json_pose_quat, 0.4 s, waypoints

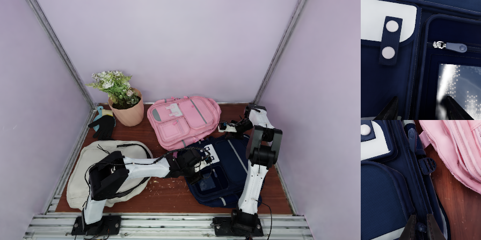R 433 -319 69, 7 53 -85, 99 4 11, 12. L 229 -146 46, 24 -52 -82, -92 -39 -2, 57. Camera -120 -71 876, 64 2 -77, 1 -100 -1
{"right": {"position": [0.433, -0.319, 0.069], "rotation": [0.161, -0.655, -0.703, -0.225], "gripper": 0.012}, "left": {"position": [0.229, -0.146, 0.046], "rotation": [0.158, 0.794, -0.528, 0.257], "gripper": 0.057}}

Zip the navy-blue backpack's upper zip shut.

{"right": {"position": [0.408, -0.291, 0.070], "rotation": [0.219, -0.645, -0.702, -0.207], "gripper": 0.000}, "left": {"position": [0.219, -0.134, 0.021], "rotation": [0.150, 0.803, -0.534, 0.217], "gripper": 0.056}}
